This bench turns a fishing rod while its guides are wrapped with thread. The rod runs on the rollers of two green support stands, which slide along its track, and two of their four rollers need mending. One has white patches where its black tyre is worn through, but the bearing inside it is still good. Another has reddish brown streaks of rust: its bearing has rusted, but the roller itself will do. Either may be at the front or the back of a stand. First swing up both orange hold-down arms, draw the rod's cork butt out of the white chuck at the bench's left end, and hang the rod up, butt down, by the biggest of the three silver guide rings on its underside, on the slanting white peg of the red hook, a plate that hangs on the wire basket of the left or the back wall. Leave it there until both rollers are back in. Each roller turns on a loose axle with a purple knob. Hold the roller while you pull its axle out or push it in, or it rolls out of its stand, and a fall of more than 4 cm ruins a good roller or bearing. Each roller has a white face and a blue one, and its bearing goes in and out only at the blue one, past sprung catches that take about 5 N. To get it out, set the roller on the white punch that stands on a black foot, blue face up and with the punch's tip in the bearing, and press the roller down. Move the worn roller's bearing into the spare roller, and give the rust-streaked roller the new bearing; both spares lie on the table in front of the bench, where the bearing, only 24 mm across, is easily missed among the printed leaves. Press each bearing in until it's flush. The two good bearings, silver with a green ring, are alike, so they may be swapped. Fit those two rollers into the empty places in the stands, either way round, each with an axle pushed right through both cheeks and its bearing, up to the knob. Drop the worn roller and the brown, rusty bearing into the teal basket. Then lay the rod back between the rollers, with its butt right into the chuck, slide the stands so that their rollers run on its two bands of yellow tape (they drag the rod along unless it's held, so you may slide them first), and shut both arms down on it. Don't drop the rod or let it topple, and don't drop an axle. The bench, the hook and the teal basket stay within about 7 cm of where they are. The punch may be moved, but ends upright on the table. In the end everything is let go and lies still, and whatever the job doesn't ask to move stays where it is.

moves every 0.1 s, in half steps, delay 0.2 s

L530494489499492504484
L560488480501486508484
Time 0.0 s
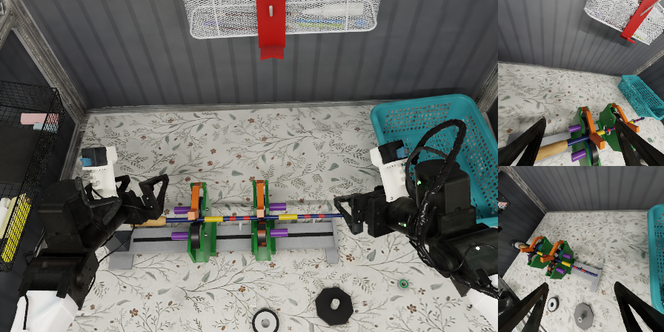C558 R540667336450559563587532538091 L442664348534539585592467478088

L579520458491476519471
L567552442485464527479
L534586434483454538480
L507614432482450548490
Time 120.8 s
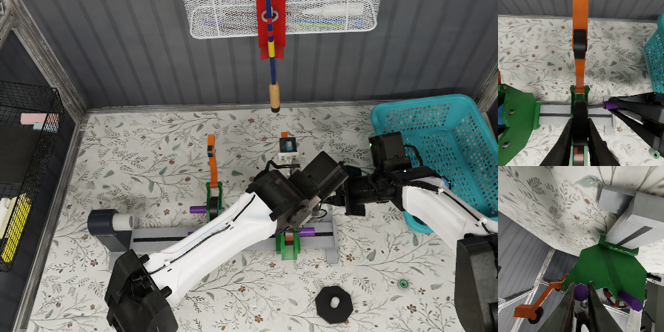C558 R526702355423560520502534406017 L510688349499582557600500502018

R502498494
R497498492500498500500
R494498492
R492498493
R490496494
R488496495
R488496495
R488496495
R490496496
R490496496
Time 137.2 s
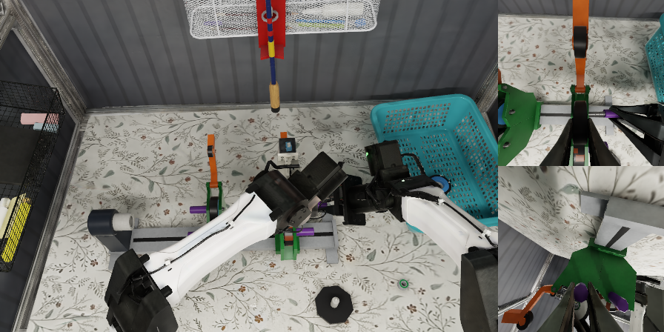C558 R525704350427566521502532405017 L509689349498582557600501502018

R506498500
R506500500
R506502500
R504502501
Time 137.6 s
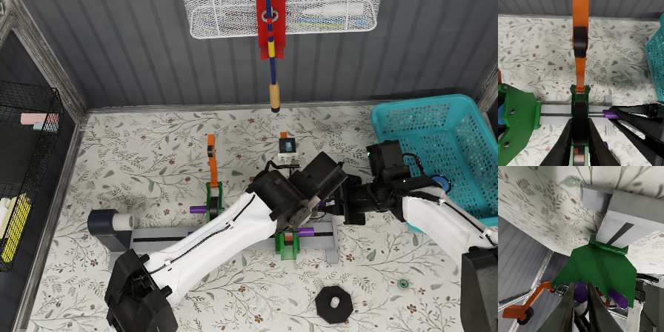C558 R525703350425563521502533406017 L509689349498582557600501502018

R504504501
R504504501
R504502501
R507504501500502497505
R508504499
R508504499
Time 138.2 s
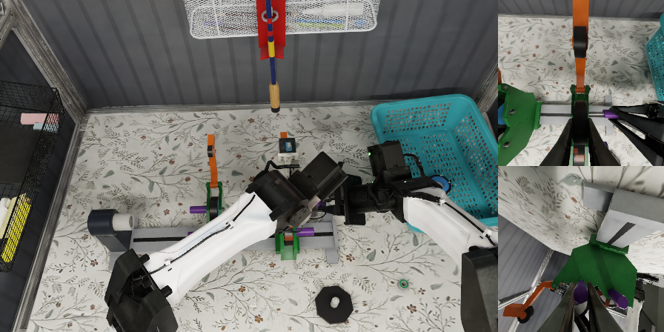C558 R525703350424562521502534406017 L509689349498582557600501502018

R507504501
R506502500
R506502500
R506502500
R506502500
R506502500
R506502500
R504502498
hold
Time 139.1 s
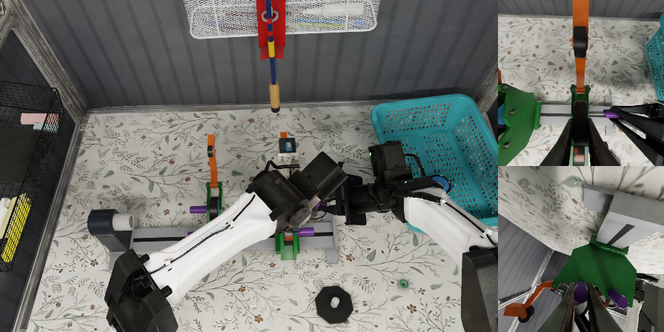C558 R526703350425562521502534406017 L509689349498582557600501502018

hold
hold
hold
hold
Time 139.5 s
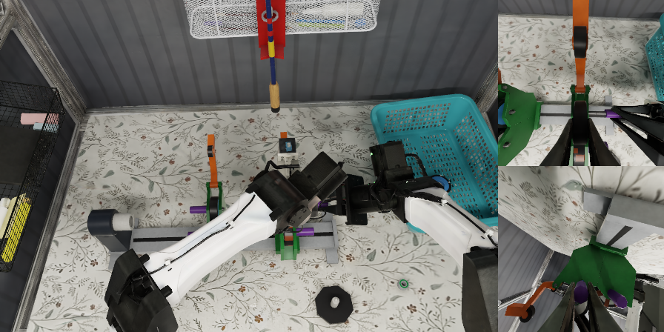C558 R526703350425563522502534406017 L509689349498582557600501502018

L496508502
L490514502
L490524502
L492532503
L495536506
L495538506500500503500
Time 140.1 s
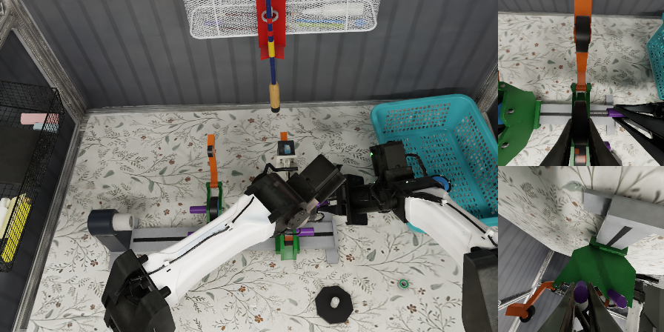C558 R526703350425563522502534406017 L509692349498583556600501502018

L493534508
L493532508
L495526509
L496518510502498501500
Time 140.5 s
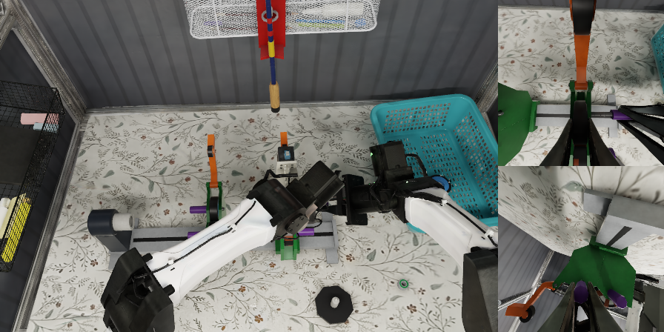C558 R526703350425563522502534406017 L509696348498583556600501502018

L496512510
L495512509
L493514508
L493514508
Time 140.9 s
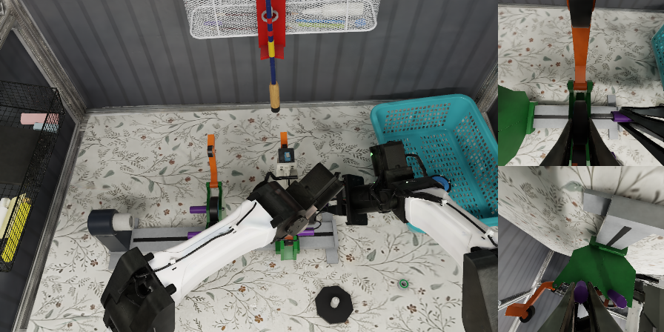C558 R526703350425563522501534406017 L509697349499582557600500502018

L493512508
L493514508
L496512507
L498512506
L499508504
L499508504
L499508504
L499508504
L499508504
L499508502
L499504502
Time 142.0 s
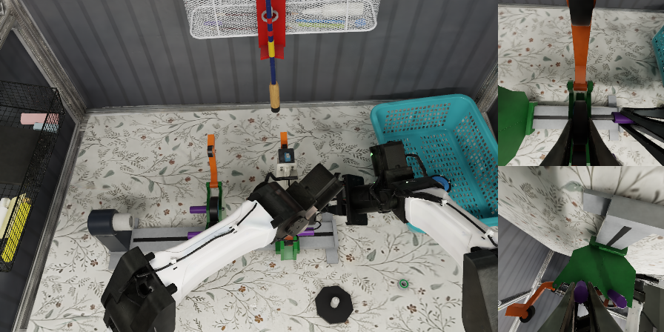C558 R526703350425563522501534406017 L509697349499582557600501502018

hold
hold
R490504496500498500490
R478508492497498500490
R471506496
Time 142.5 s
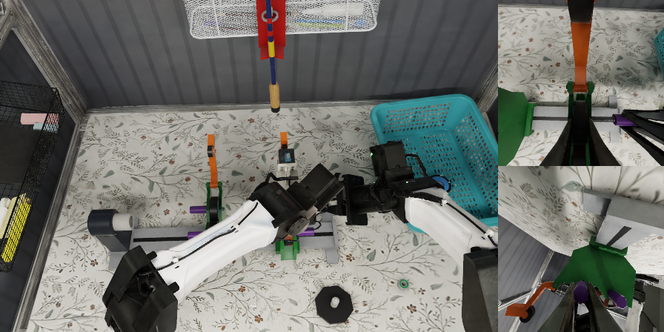C558 R526703350425563521501534406017 L509698349498582557600501502018

R462502501502498501490
R458502503
R461502506
R465502504
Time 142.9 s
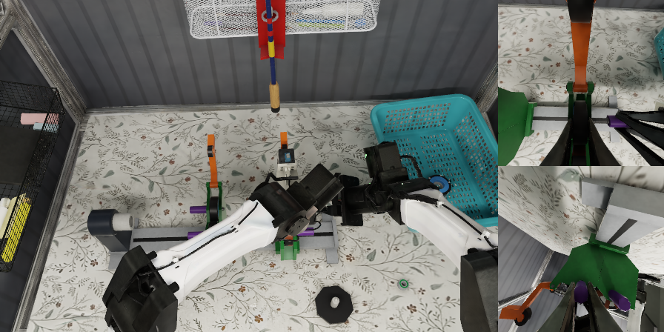C558 R522703349425563522502534406016 L509698349498582557600501502018

R466504502
R475504502
R480504501
R485504502
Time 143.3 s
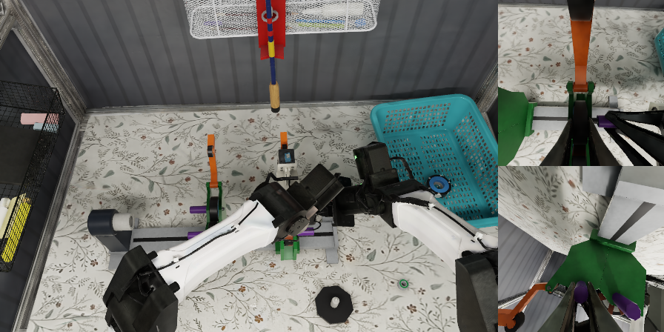C558 R519703349426563522501534406016 L509698349498582557600501502018

R486504504
R487504502
R487504502
R489504504
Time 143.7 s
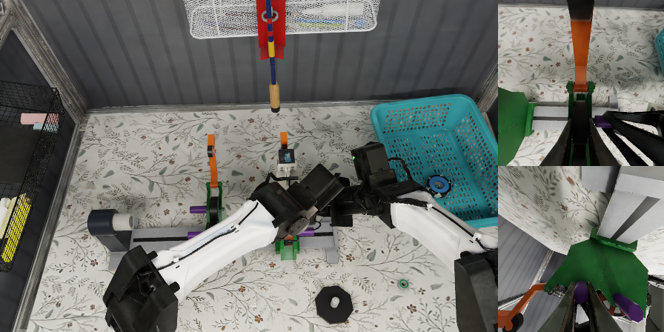C558 R519703349426563522501534406016 L509698349498582557600501502018

R493502502
R496502502
hold
hold
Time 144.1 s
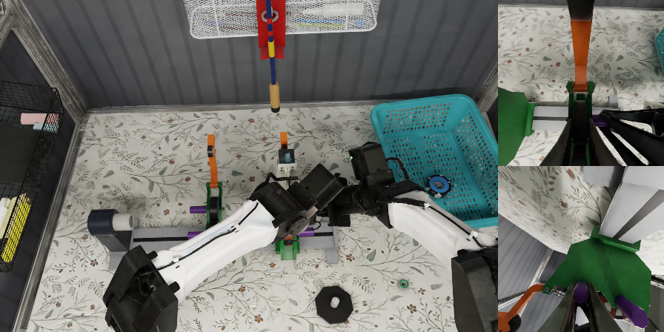C558 R517703350425562521502534406017 L509698349498582557600501502018

hold
hold
R497502500
R493502502
R494502500 L498498499501500498514
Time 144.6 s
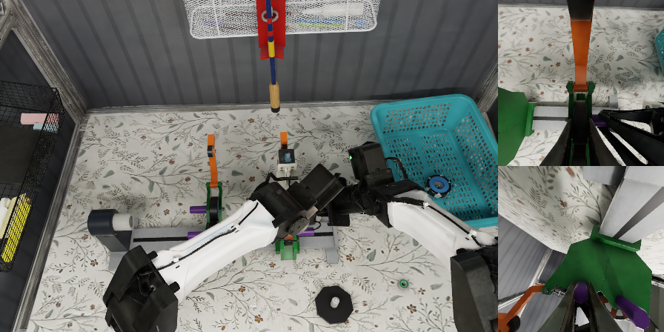C558 R517703350425562521502534406017 L509698349498582557600501502018

R496502502 L500498500501500498513
L505464488501502498508
L507428477501502498500
R497502500501502498515 L504426459510502501500
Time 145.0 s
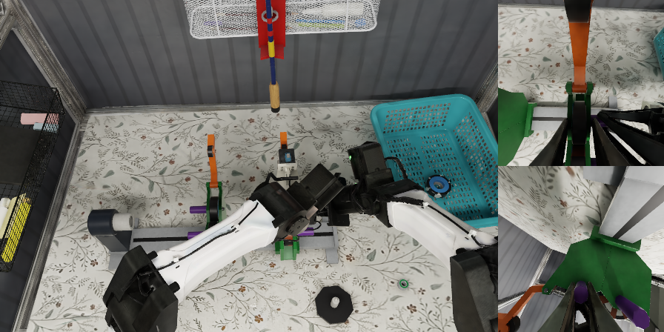C558 R517703350425562521502534406017 L509697350498582557600501502031

R497502500501502498515 L502442443517500502500
R497502500501502498512 L494476425524500505510
R505498504 L494492425534498503510
R510496506 L493490444538496496506
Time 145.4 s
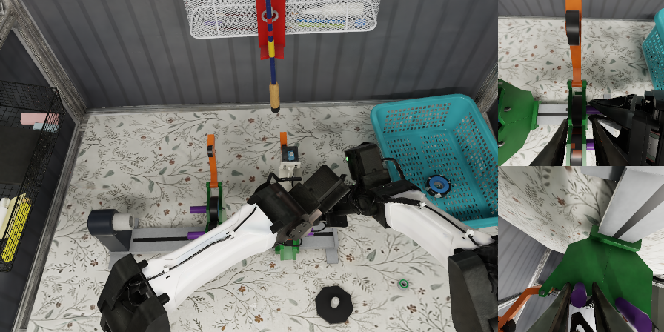C558 R515704349425563520503534406030 L510690343498579562600503499035

R510496504 L499480459540494490500
R528474498 L503468484532492485500
R549454495504502501500 L503466500523492486500
R561448485514496493500 L503470505513492488500
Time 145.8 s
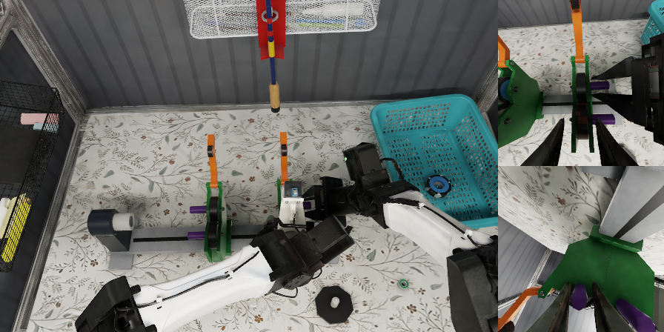C558 R516704349425563521502534406030 L508693333497569572600506498041

R558442473526486485500 L499478502509494492500
R548446463542474473500 L497484497505496494500
R550456461553466461500 L497484497505496494500
R562460459563460446500 L497486495504498495500
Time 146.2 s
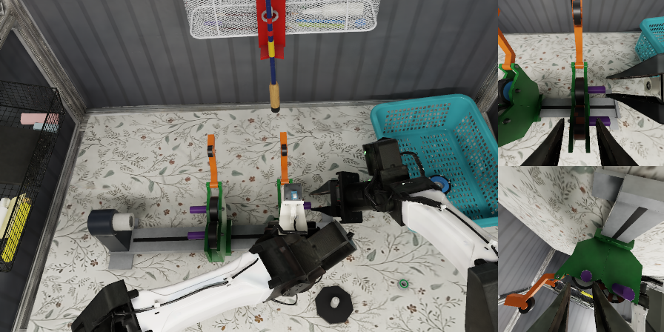C558 R524696349428564526506544410030 L509691334497566575600503501041

R574460458572454436500 L498492496
R568466461565456437500 L501498496
R559472466554462444500 L501502496
R541490477533474460500 L500504497
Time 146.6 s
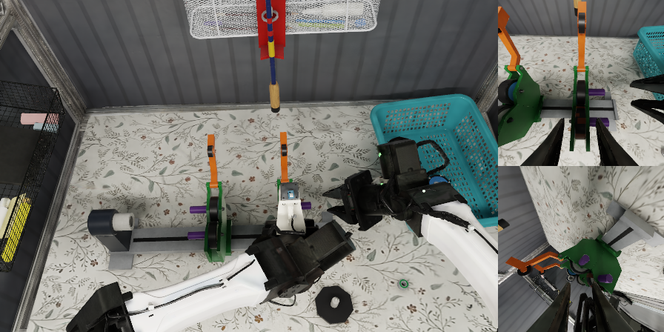C558 R532688344439570537534566433030 L509689334498564577600501502041

R527504484517484475500 L501504498
R517510486506490484500
R512508489502494491500
R511504491501496493500
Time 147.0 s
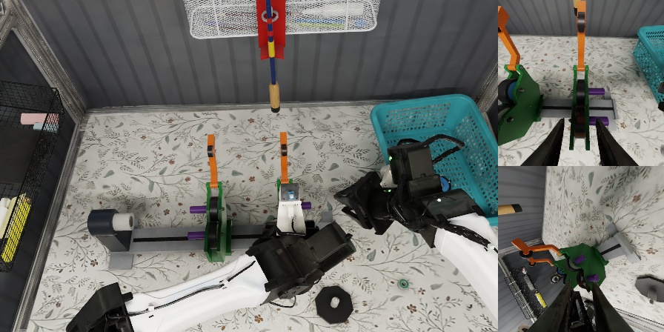C558 R536686343445573541550568446030 L509689334498564577600501502041

R508502491
R507500492
R505498494
R503496497
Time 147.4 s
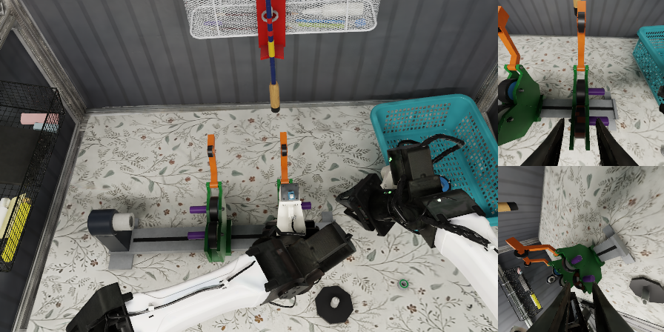C558 R537687342447575540553566447030 L509689334498564577600501502041

hold
hold
hold
hold
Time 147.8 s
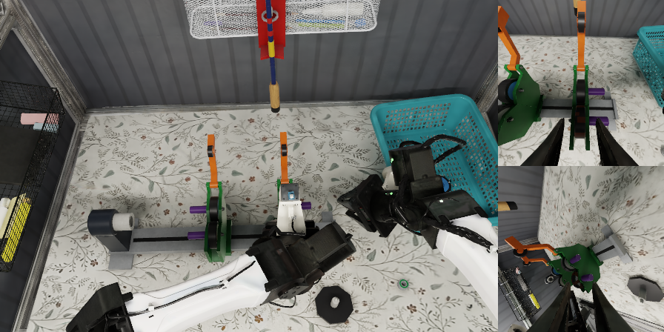C558 R537686341447575540554566448030 L509689334498564577600501502041

L498518499
L496534499497500503500
L496544499
L496546499
L500546500
L502548501
L503532503500500500500
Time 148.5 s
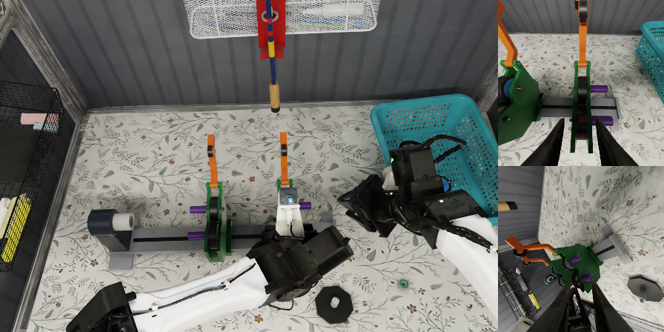C558 R537686341447575540554566448030 L508693333498565576600502502041

L505520504501500498500
L505514504
L503514503
R493500481508508515500 L500516500
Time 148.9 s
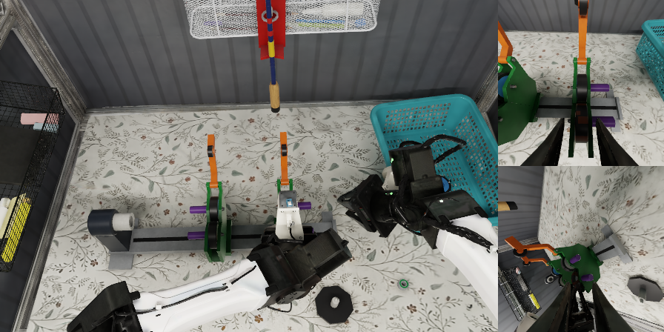C558 R537686341447575540554566448030 L509695334499564577600500502041

R488500463516514530500 L499518502
R476508458523518544500 L499518502497500503495
R463498476529518555500 L497516500497500503495
R450502496527514558500 L497516500497500503494
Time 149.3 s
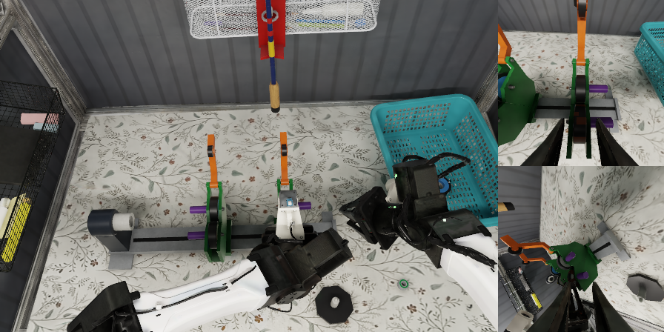C558 R538691333443567547542573446030 L509695334499564577600499502038

R445506505522508557500 L497512500497500503494
R447500509518504553500 L500506500499500502494
R447494509516500549500 L500502500500500500494
R451494508511498542500 L500500500500500500494
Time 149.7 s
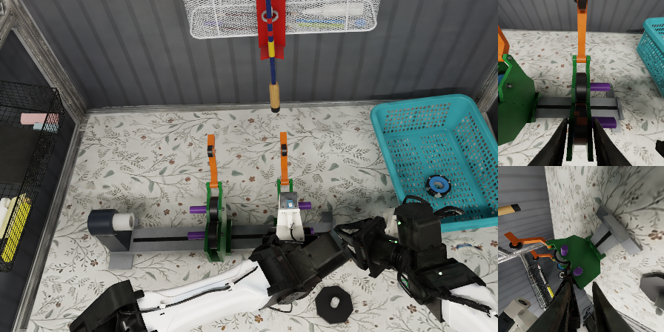C558 R533698330434553554522582447030 L509697334498564577600501502030

R455498503510496538500 L500498500500500500494
R459492504508496533500 L500498500500500500494
R462490504506494529500 L500498500500500500494
R469482505508494521500 L500498500500500500494
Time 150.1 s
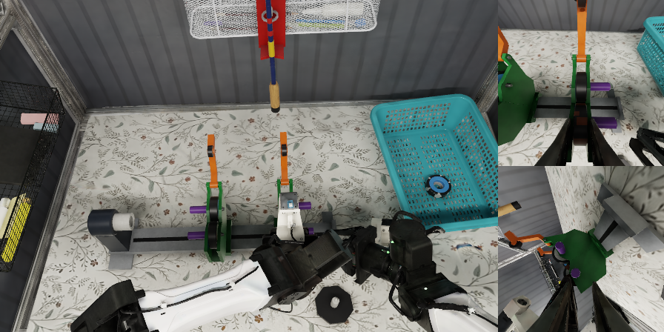C558 R528703329427541555508584447030 L509697334498564577600501502022

R479478503508494515500 L500498500500500500494
R486482501508496509500 L500498500500500500494
R489490498505496507500 L500498500500500500495
R490496496505496504500 L500498500500500500495
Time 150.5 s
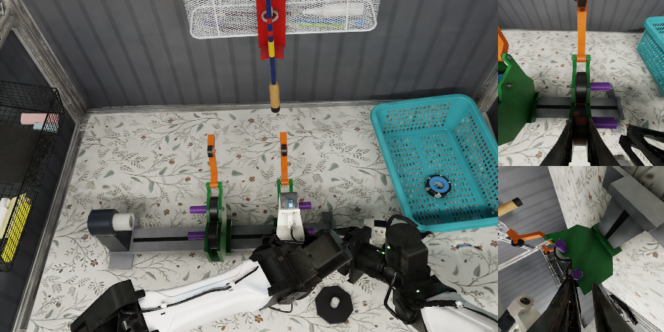C558 R525701330424535555502586449030 L509697334498564577600501502018

R491500495503496503500 L500498500500500500507
R493502496
R496502499
R497500497
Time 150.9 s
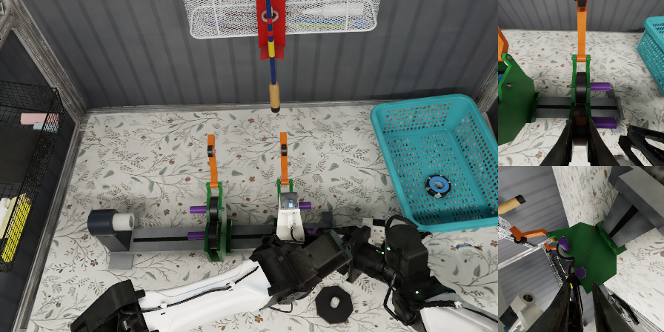C558 R524700330423533555501587450030 L509697334498564577600501502018

hold
hold
hold
hold
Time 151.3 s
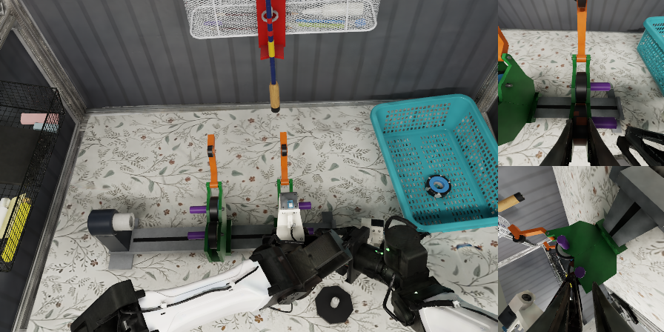C558 R524700330423532555501587450030 L509697334498564577600501502018

hold
R491500511 L500498500500500500509
R480502517
R472504526
R471498536
R474490541507504504500
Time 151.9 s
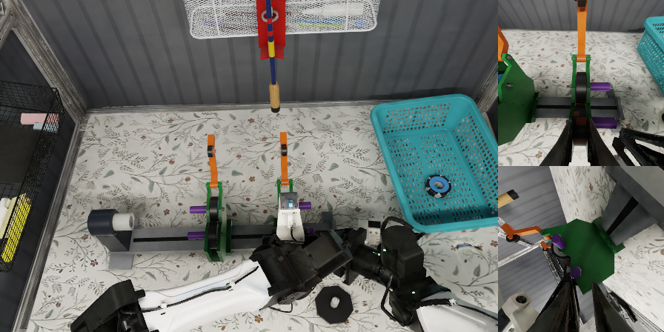C558 R521703329421534551503585448030 L509697334498564577600501502018

R477492541507506501500
R488496532504508501500
R496496520503506500500
R502494515503506500500
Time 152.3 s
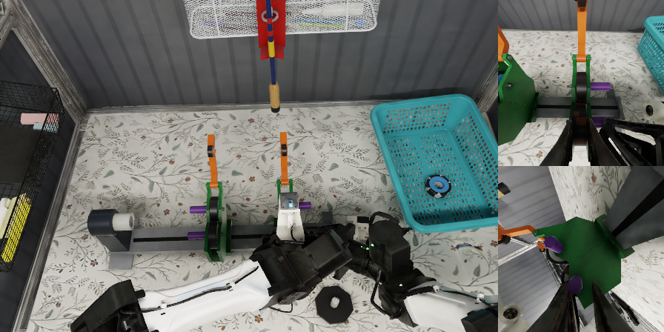C558 R517703333421533552502586449030 L508697334498564577600501502018

R502494515503506500500
R502494515503506500500
R502494515
R504494514503504500495
R504494514503504500495
R502494513503504500495
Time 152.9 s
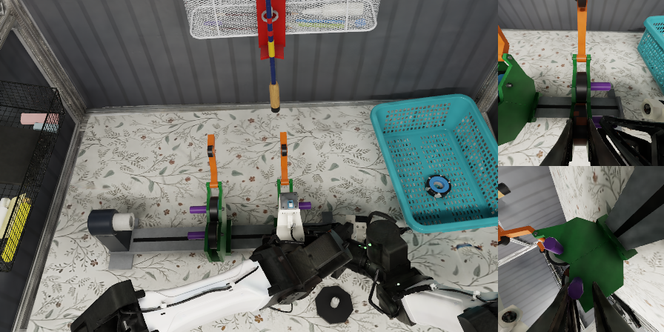C558 R517703333421532552502586449029 L508697334498564577600501502018

R501496511501504498495
R501496508501502498495
R500498506500502500495
R502502501500500500495
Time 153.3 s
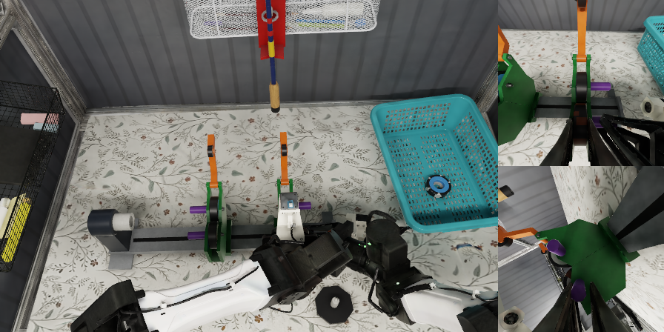C558 R517702335422532554501587451020 L508697334498564577600501502018

R501504498498500499495
R501502498500500500495
R500500497500500500495
R501500498500500500495
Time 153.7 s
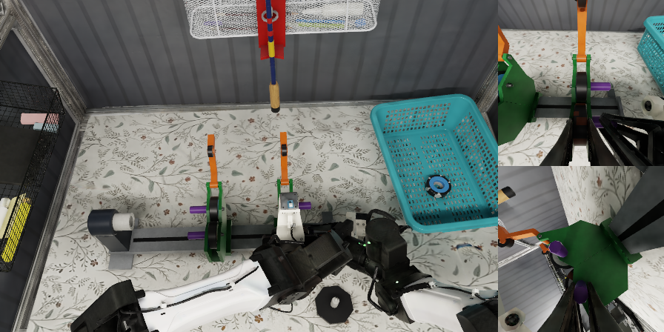C558 R517702335422532554501587450017 L508697334498564577600501502018

R501500498500500500495
R513502498500500500509
R524504497498502499500
R530504497
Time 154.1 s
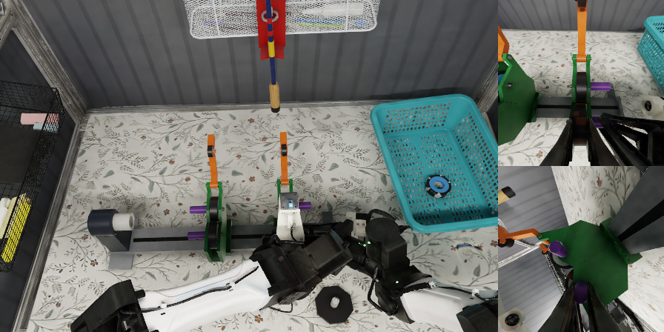C558 R517702335422532554501587450016 L508697334498564577600501502018

R534504495
R531504498
R528502498
R520500499
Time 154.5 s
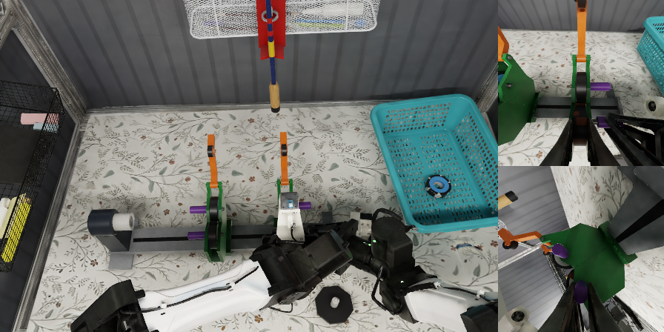C558 R520703335422532554500586449017 L509697334498564577600501502018

R515500498
R513500498
R511502499
R510500498
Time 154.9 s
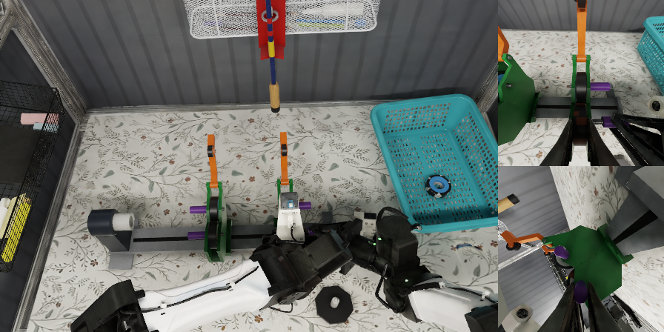C558 R522703335422532553501586449017 L509697334498564577600501502018

R510500498
R510502498
R507502498
hold
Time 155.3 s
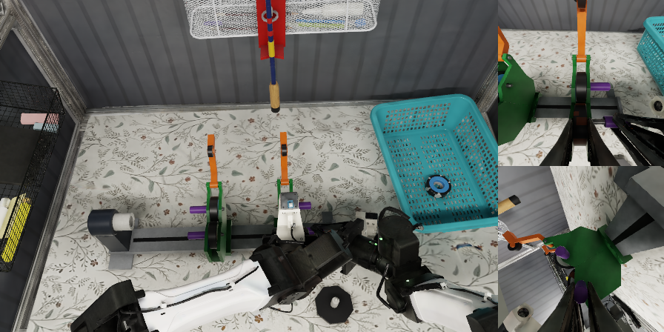C558 R523702335422532554501586449017 L509697334498564577600501502018

hold
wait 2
R505502497500498500505
R512504495
R513502498
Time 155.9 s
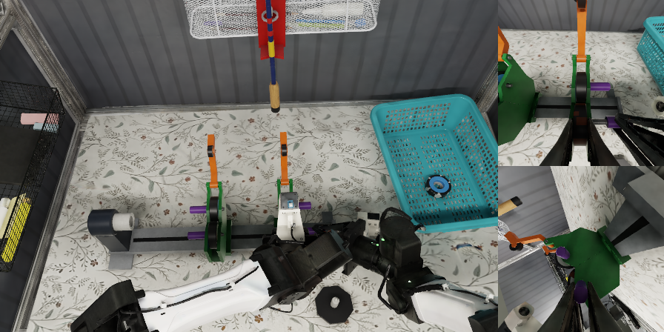C558 R523703335423532554501587450017 L509697334498564577600501502018

R507502498
R501500498
R501500498
hold
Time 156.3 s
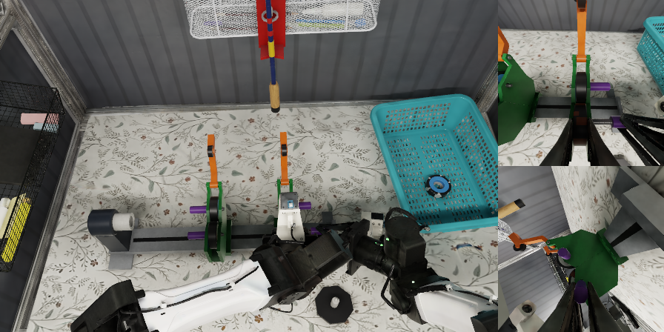C558 R525703335423532555501587451016 L509697334498564577600501502018

hold
hold
hold
L502484501501500498505
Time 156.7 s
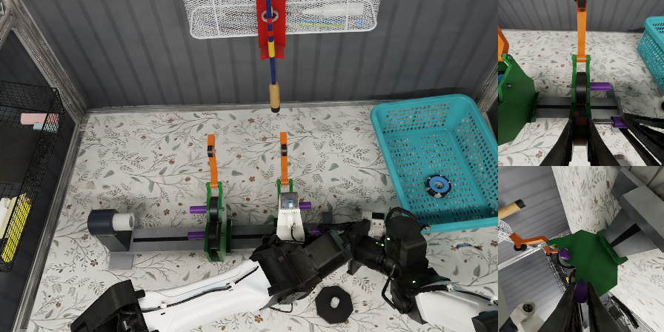C558 R526703335423532555501587450016 L509697334498564577600501502018

L504470501
R494500500 L504462501
R490500499 L502460501
R490500499 L502460501
R493500499 L500458500
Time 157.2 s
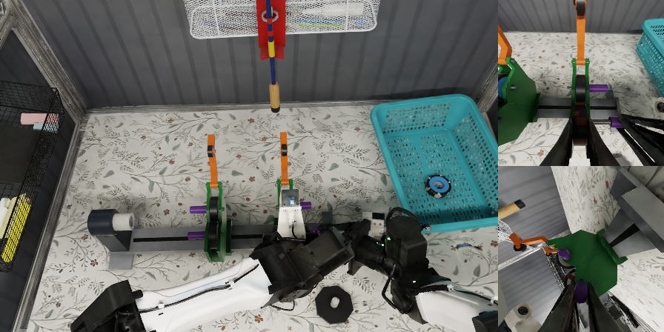C558 R526703335423532555501587450016 L509693334498564576600502502018

R494500500 L500462500
R494500500 L498468499500500497500
R494500500 L497474497
R494500500 L497478497
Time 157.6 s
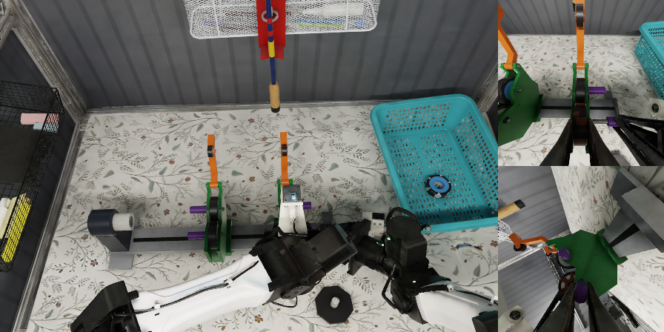C558 R526703335423532555501587450016 L509690334497565576600503501018

R486500501 L498482499
R477500502 L498482499
R476502500 L498482499
R479504500 L501480498
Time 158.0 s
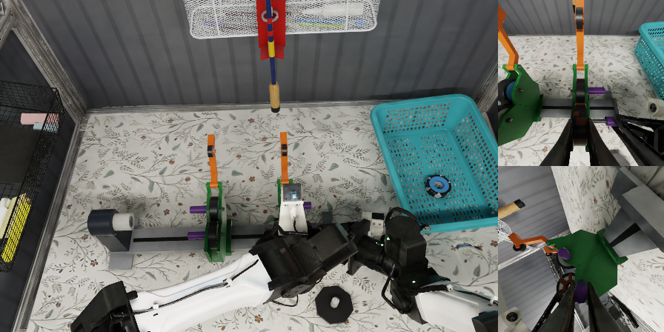C558 R525703335423533555501587450016 L509690334496565576600504502018

R482504500 L503480500502500494500
R484504500 L506480500504500493500
R487504499 L508482499504500493500
R487504499 L508482499504500493500
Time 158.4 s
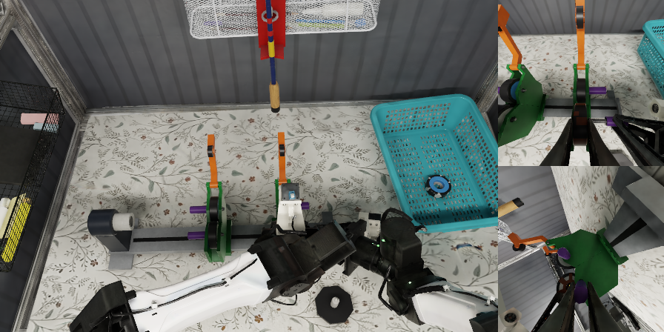C558 R523703335423533555501587450016 L508690334495566575600505502018

R487504499 L508486499504500493500
R489504501 L507492501
R496504499 L507504501
L504510501
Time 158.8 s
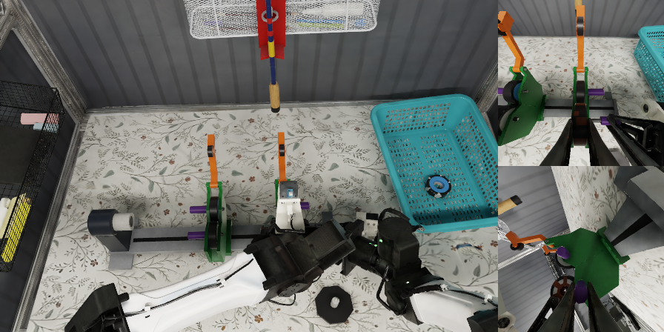C558 R522703335423532554501587450016 L508686334498564576600501502018

L494516500498500506500
L489520501495498509500
L489520501495500509500
L489520501495500509500
